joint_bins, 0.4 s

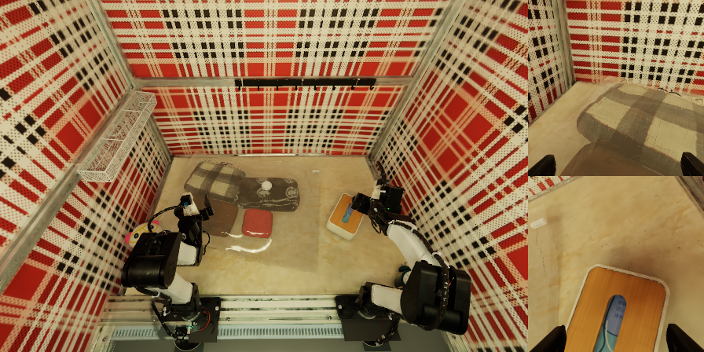R joints -12 72 42 -13 -8 12, 355 -362 139, 73 -3 -68, -27 -93 -24, 74. L joints -1 90 12 75 -13 -4, 369 334 146, 98 19 -6, 19 -98 6, 92. Camera -119 54 892, 63 -1 -77, -1 -100 0

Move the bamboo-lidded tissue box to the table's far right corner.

108 158 172 60 105 125 204 128 128 128 128 128 128 255
